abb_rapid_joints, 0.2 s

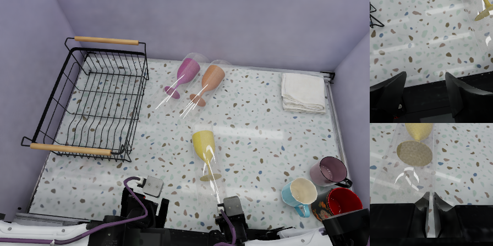R joints 103 76 32 -63 68 96, 113 -144 81, 93 10 -36, 18 -97 18, 8. L joints -91 67 51 -60 -45 -69, 94 92 135, 70 -18 -69, -27 -96 -2, 72. Camera 5 -14 867, 44 1 -90, 1 -100 0
T_ROB_R: MoveAbsJ [102.6,75.7,32.2,-62.6,68.3,96.5], vmax, fine, tool0;
T_ROB_R: g_MoveTo 8.3;
T_ROB_L: MoveAbsJ [-91.1,66.5,51.1,-60.2,-44.5,-68.7], vmax, fine, tool0;
T_ROB_L: g_MoveTo 71.5;

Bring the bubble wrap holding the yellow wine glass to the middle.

T_ROB_R: MoveAbsJ [103.1,77.8,29.4,-48.5,67.3,97.0], vmax, fine, tool0;
T_ROB_R: g_MoveTo 0.0;
T_ROB_L: g_MoveTo 71.6;
